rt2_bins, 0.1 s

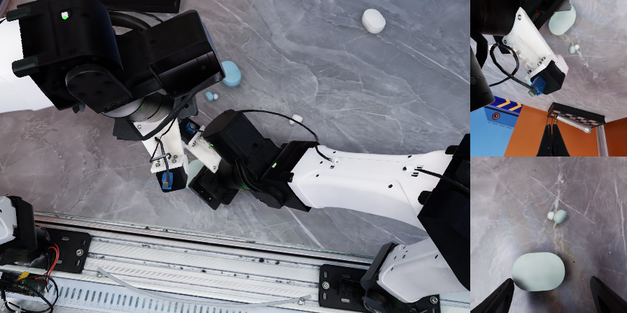R 174 14 40, 28 56 -78, 90 -44 2, 80. L 189 59 225, 47 -5 -88, -28 94 -20, 0. Camera -99 -70 701, 42 5 -91, 13 -99 0

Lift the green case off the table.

0 128 128 128 128 129 128 35 128 128 128 128 128 128 255
